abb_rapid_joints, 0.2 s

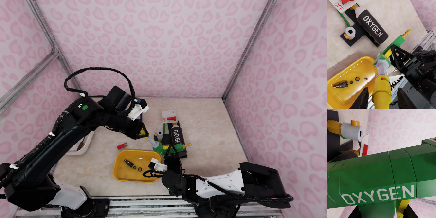R joints 79 74 20 35 78 -86, 211 -98 176, 100 0 -8, 7 25 97, 45. L joints -42 85 104 -76 20 -13, 213 35 322, 14 -58 -80, -60 -69 40, 40. Camera -105 -28 828, 66 -4 -75, -2 -100 3
T_ROB_R: MoveAbsJ [78.7,73.7,19.9,34.7,77.8,-85.6], vmax, fine, tool0;
T_ROB_R: g_MoveTo 45.0;
T_ROB_L: MoveAbsJ [-41.8,85.5,104.0,-76.1,20.1,-13.2], vmax, fine, tool0;
T_ROB_L: g_MoveTo 40.0;

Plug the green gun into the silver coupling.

T_ROB_R: g_MoveTo 0.0;
T_ROB_L: MoveAbsJ [-39.3,85.5,108.8,-82.6,22.5,-8.3], vmax, fine, tool0;
T_ROB_L: g_MoveTo 40.4;
